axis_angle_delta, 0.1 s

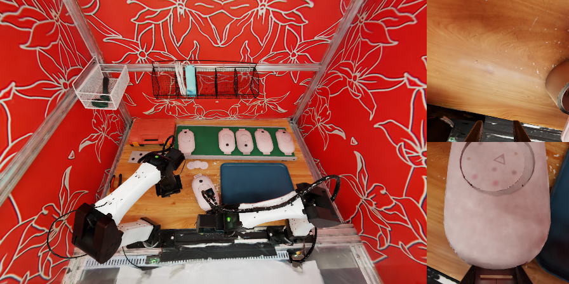R 91 35 78, 53 21 -82, 40 -92 3, 37. L 157 216 119, -2 -3 -100, 29 -96 2, 31. Camera -150 61 856, 63 -4 -78, -3 -100 2

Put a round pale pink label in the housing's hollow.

right position: 2.7 1.1 3.4; rotation: 0.62 -0.74 -0.26 5.4; gripper: 2.4
left position: -1.0 3.7 0.1; rotation: 0.24 -0.09 -0.97 6.2; gripper: 3.0
